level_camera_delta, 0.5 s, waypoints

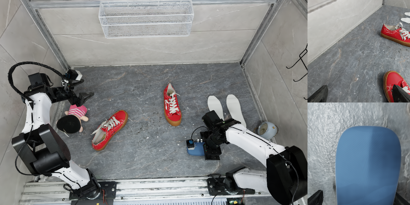R 243 868 270, -15 99 -5, -4 5 100, 87. L -313 669 496, 67 43 60, 63 9 -77, 88. Camera 900, 0 85 53, 100 1 0

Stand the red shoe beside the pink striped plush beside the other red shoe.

R408409528517475517490 L511504507497506495501
